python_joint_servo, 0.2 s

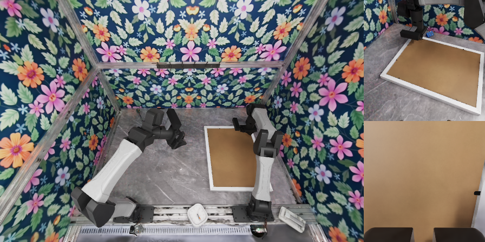R joints -9 144 132 -80 0 -99, 470 -422 37, -4 0 -100, 100 0 -4, 0. L joints -30 79 85 -42 34 21, 275 53 293, 30 -82 -49, -93 -36 2, 58. Camera -103 47 903, 63 1 -78, 0 -100 -1
right.servo_j([-0.154, 2.512, 2.299, -1.400, 0.005, -1.724])
right.gripper.move(0.000)
left.servo_j([-0.522, 1.381, 1.478, -0.731, 0.592, 0.368])
left.gripper.move(0.058)

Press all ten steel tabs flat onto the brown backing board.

right.servo_j([-0.170, 2.445, 2.254, -1.379, -0.005, -1.588])
